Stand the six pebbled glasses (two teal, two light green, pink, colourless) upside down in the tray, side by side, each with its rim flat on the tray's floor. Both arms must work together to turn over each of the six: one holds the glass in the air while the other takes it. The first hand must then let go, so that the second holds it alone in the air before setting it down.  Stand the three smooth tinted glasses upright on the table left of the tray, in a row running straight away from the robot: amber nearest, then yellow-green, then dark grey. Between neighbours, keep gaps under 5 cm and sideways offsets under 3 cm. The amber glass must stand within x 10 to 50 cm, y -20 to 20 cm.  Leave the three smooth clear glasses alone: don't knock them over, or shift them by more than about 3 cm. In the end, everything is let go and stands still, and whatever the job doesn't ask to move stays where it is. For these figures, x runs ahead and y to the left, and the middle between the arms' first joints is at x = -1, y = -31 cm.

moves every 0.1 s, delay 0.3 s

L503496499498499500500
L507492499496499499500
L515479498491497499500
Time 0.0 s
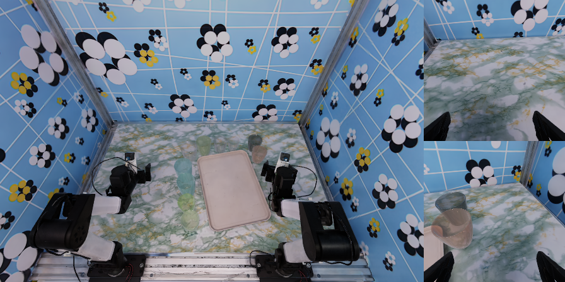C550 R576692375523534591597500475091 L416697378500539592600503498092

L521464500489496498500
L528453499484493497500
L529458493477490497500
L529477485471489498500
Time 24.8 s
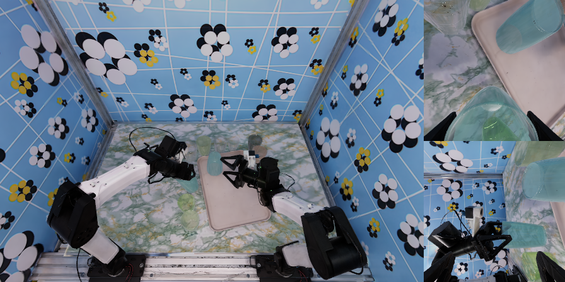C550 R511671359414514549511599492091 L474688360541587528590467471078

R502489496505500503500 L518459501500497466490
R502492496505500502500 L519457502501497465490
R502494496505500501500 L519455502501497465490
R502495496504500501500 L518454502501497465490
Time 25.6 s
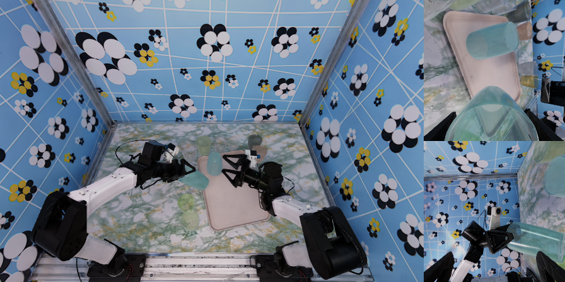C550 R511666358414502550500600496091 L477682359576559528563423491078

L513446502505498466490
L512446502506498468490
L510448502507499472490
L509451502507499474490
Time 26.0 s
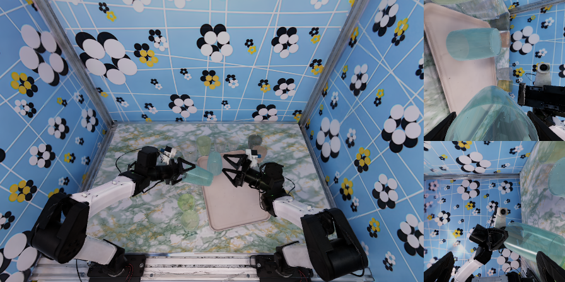C550 R512664358414500550499600498091 L479679359586539532541409501078

L508456501506500475490
L507463499505500480490
L507466498506501483490
L506466498507501485490
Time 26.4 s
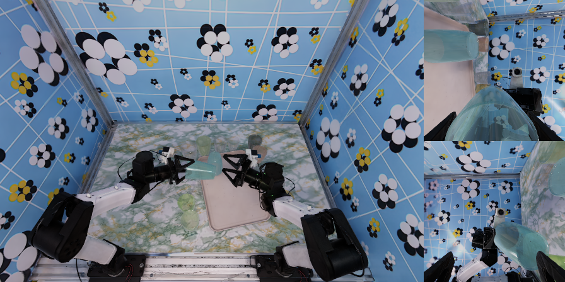C550 R512664358414500550500600499091 L481672360591519537519402504078

L505470498508501489490
L505475497507502492490
L504477497507502494490
L504479498507502495490
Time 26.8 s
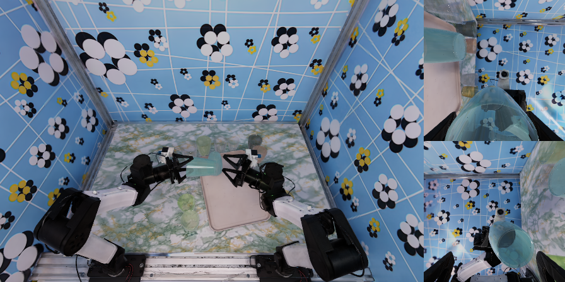C550 R512664358414500550500600499091 L481669361592508539506400506078

L504481498507502496490
L504483498506501497490
L503487498505501498490
L502490499504501498490
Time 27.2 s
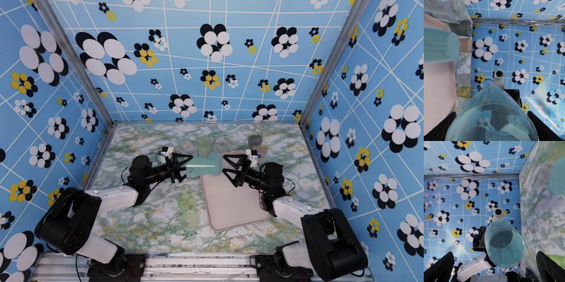C550 R512664358414501550500600498091 L482667361592504539503400505078

L500491501503500499490
L500493501
L500495501
L500495501
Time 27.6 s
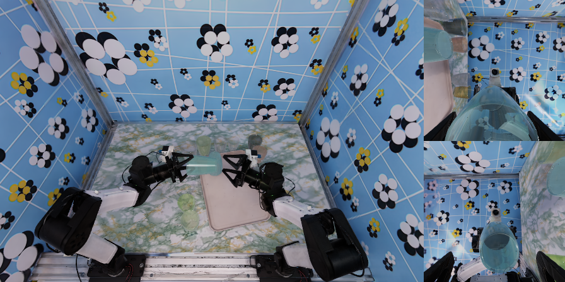C550 R512665358414501550500600498091 L482664360593501538501400501078

L500496501
L500497501
hold
hold
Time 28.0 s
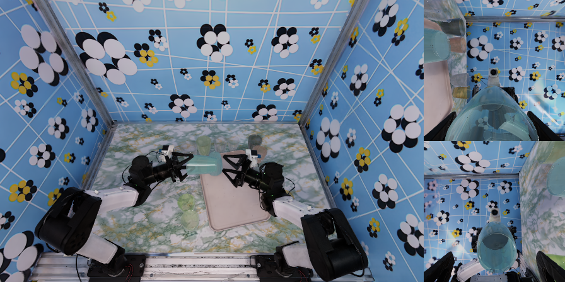C550 R512665358414501550500600498091 L483664360593500538500400500078

hold
hold
hold
hold
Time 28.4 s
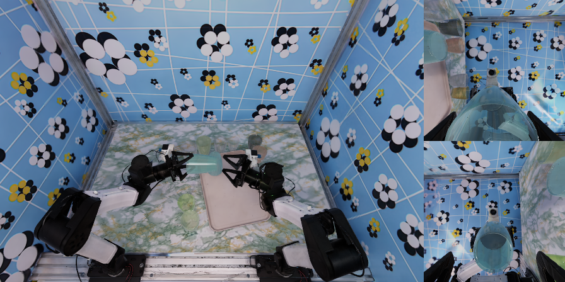C550 R512665358414501550500600498091 L483663360593500538500400500078

hold
hold
hold
R496499500
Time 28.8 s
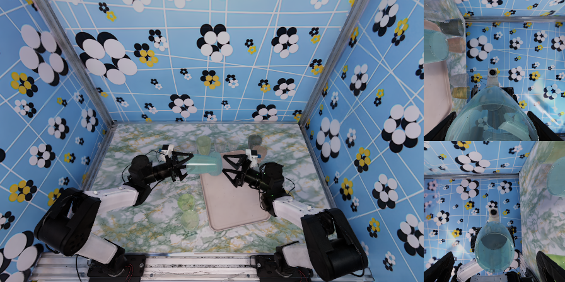C550 R512665358414501550500600498091 L483663360593500538500400500078

R492499500500500501500
R482499500500500502500
R474498500
R470498502
R471496506501502503500
R478494508502503503500
R483495508502503503500
R491494507502503502485
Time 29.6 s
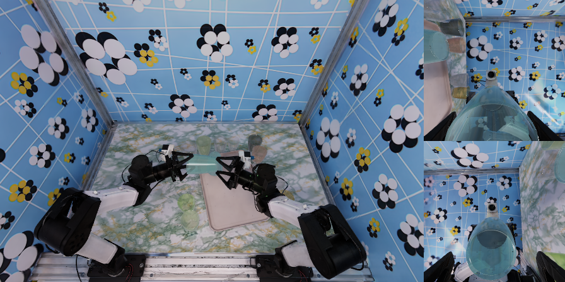C550 R504665356412502548500600497091 L483663360593500538500400500078

R494493506502502502485
R496494504501502502491
R496495503
R496496503
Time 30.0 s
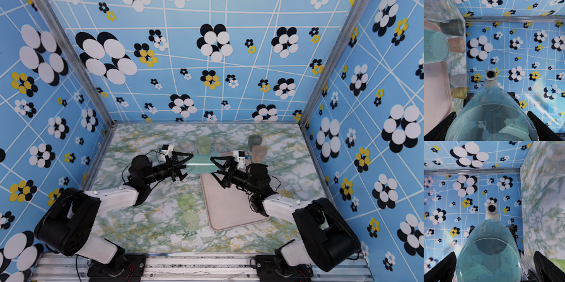C550 R500666357413501549500600497081 L483663360593500538500400500078

R496496502
R497496502501500502460
R498497502501500501460
R499499501501500501460
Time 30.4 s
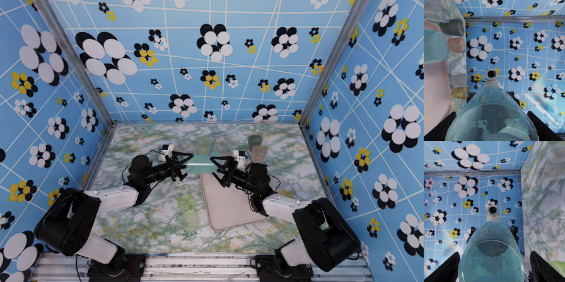C550 R499665357413501550499600498077 L483663360593500538500400500078

R499498501500500501460
R500498501500500501460
R500498500 L500499499500500499515
L500499499499500499515
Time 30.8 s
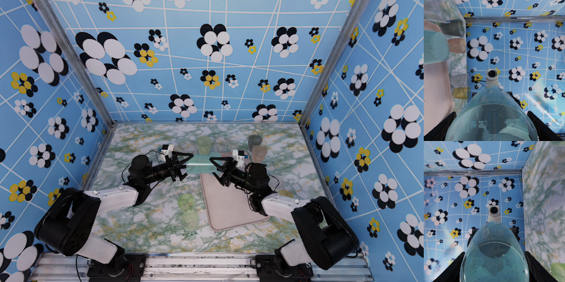C550 R499665358413500550499600498062 L482663360593501538501400500078

L500499499500500499514
R500498500
hold
L500503500
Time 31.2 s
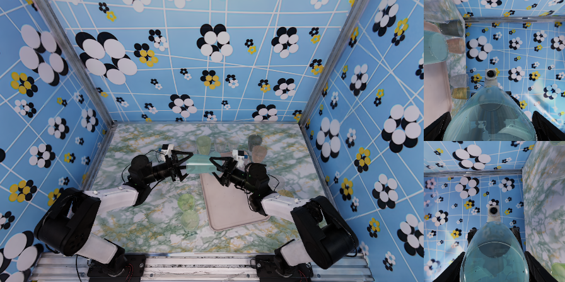C550 R499665358413500550498600497062 L482663360593500538500400499091

R502499499 L494503500
R504499499 L489503500
R509499500501500498490 L479504500499501502500
R514498501501500497490 L469505500500502503500
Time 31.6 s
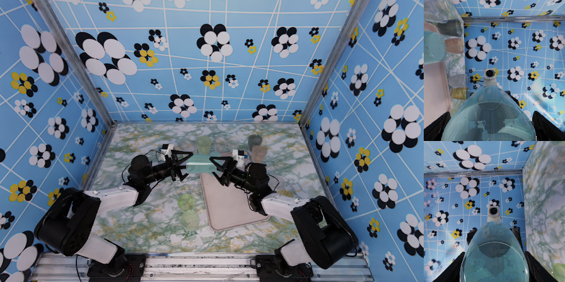C550 R499664358413499550498600497062 L483662360593499538499400499091

R518492503502499492490 L470510503502504507500
R520490505501499487490 L475516505505506511500
R518484508501498480490 L490521509508509516500
R516484508500497475490 L501521515511511519500
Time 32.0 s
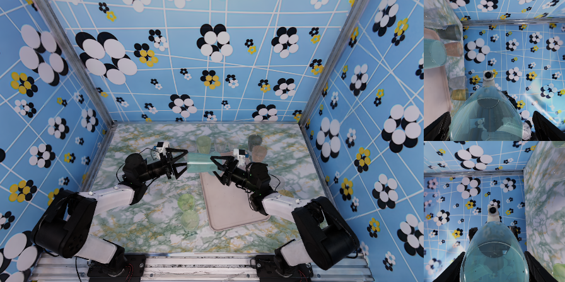C550 R500663359414499550498600499062 L476660362592498539499400496092

R515490508497496471490 L507524519513512521500
R516498507495496468490 L507532521511512523500
R518508506492496466490 L505537520510511524500
R521514506492496466490 L504538519510511524500
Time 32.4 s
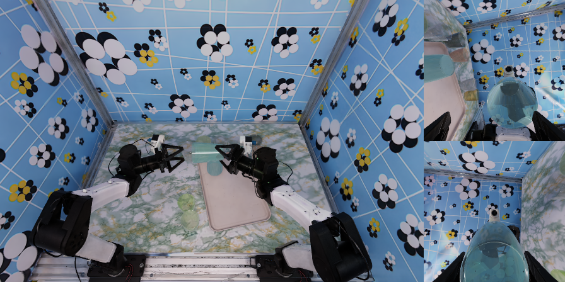C550 R506651364415506552512599507062 L473659367594504534511402482092

R524525509490496466490 L504538517510511524500
R528533511490497465490 L504539516510511524500
R531535512490498466490 L504539516510511524500
R533532511492497466490 L503539516511511525500
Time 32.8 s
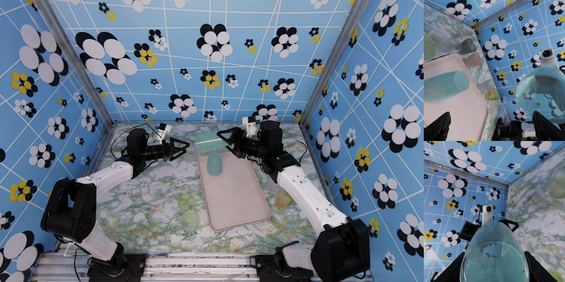C550 R509640371419527552538592512062 L476662376594519528529411463092

R534528510493497467490 L504539516511511525500
R535525510494497467490 L504539515510510525500
R534527509494497468490 L503539515510510525500
R533530508494497468490 L502538515510510525500
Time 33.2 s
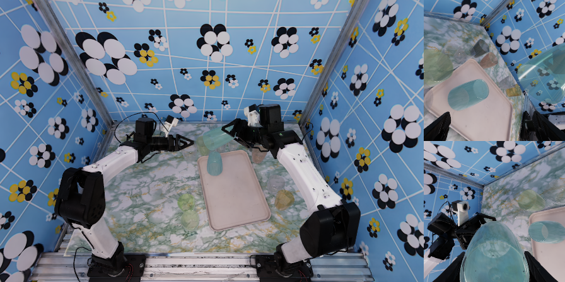C550 R517643380431551551564576511062 L478665385591533525542427446092

R529543504493497468490 L501537516510510525500
R525554501493497469490 L500537516510510525500
R519546494493498477490 L498534507505507520500
R513548492493498480490 L497534504503507518500
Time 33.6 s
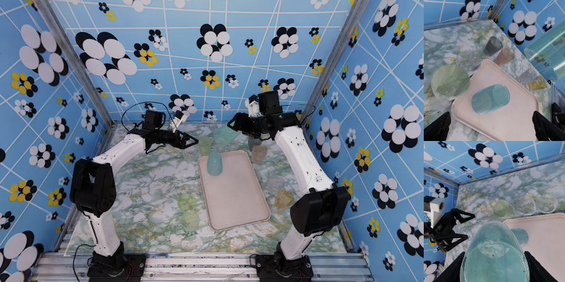C550 R524646388447567552583555513062 L480669393585547525550448431092

R507553490494498481490 L497533504502506517500
R505560492494498480490 L499531509504507517500
R505546493496498485490 L498529504501505513500
R506541497498499485490 L498531503500505513500
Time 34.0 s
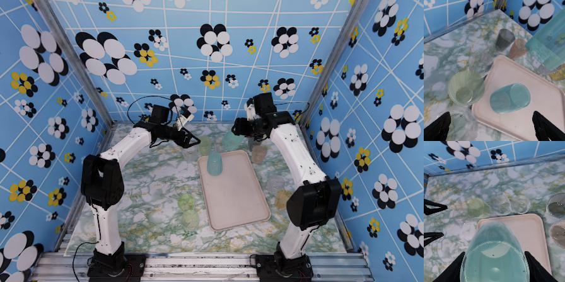C550 R529656391464577552593535513062 L482673398577558527552467421092

R506543499499499485490 L498531504501505514500
R505552498498498483490 L500531509503506516500
R504556497497498484490 L500532507504506516500
R506552497497499486490 L498532505503506515500
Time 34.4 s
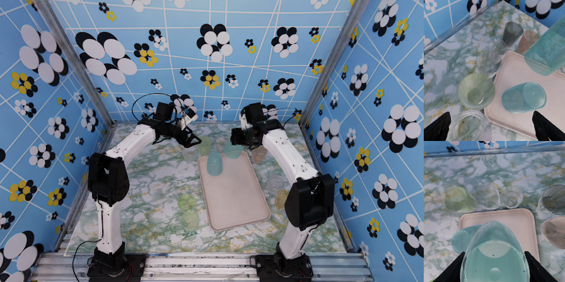C550 R529669390475583550597521514062 L482675402572563529552480417092

R506544497498499488490 L497532503501505514500
R506534497498500490490 L496529502499504512500
R505529496498500493490 L496527500498503510500
R505527494497500495490 L496526497496503508500
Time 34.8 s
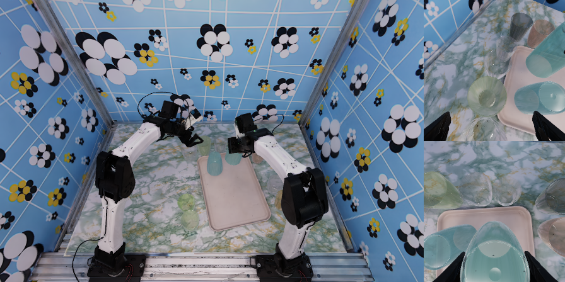C550 R529682391485585550598508515062 L484678406566568532549494413092

R506528491496499496490 L496525497496502507500
R506527490495499496490 L497524497495502506500
R505526489494499496490 L497524496495502506500
R505523489494499496490 L498523495494502505500
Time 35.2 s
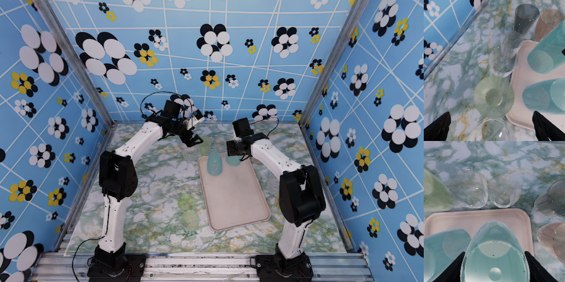C550 R529688392489584552599503515062 L484679408562571534547502412092

R505523489494499496490 L498523494494501504500
R505524488494499497490 L497523494493501504500
R505524487494499497490 L497523494493501504500
R505522487493499497490 L497521494494501503500
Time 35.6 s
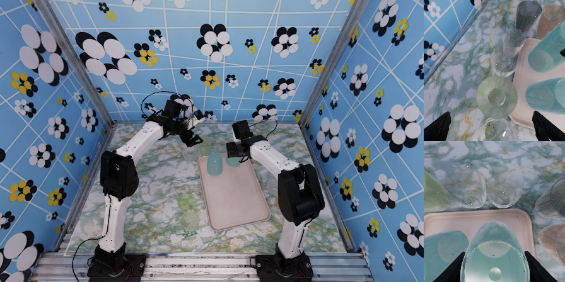C550 R529690393490584553599502516062 L484680409560572535546504411092

R505519487493499497490 L498514495496500502500
R505517488494500497490 L499505497
R505516487494500497490 L499502498
R505516487494500497490 L499502498
